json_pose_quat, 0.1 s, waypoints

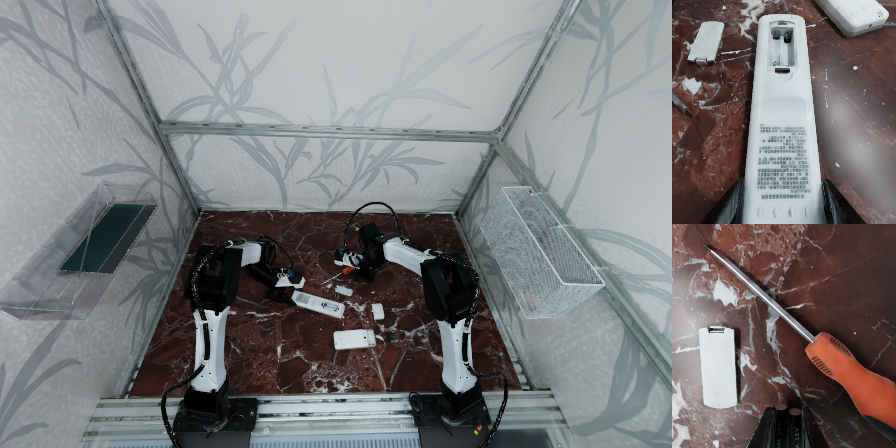R 401 -82 30, 10 33 -94, 95 -31 -1, 19. L 333 128 15, -26 -72 -64, -95 32 3, 49. Camera -117 42 894, 66 -5 -75, -2 -100 5
{"right": {"position": [0.401, -0.082, 0.030], "rotation": [0.104, -0.798, -0.577, -0.137], "gripper": 0.019}, "left": {"position": [0.333, 0.128, 0.015], "rotation": [0.351, 0.535, -0.731, 0.238], "gripper": 0.049}}

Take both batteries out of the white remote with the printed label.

{"right": {"position": [0.399, -0.085, 0.022], "rotation": [0.102, -0.796, -0.580, -0.138], "gripper": 0.013}, "left": {"position": [0.332, 0.139, 0.001], "rotation": [0.325, 0.542, -0.746, 0.213], "gripper": 0.038}}
